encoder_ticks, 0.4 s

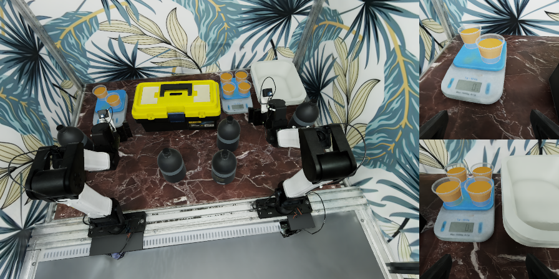R joints 1 84 27 31 -2 1, 395 -286 103, 89 7 -45, 6 -100 -3, 80. L joints 1 90 22 46 -9 -1, 389 339 87, 91 18 -39, 17 -98 -4, 90. Camera -181 -28 852, 51 -4 -86, -10 -99 -2
2062,2999,2358,2399,2023,2062,80,2054,3067,2299,2566,1942,2036,90

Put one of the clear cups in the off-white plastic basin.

2080,3042,2607,2071,1903,1916,79,2058,3066,2311,2549,1947,2037,90
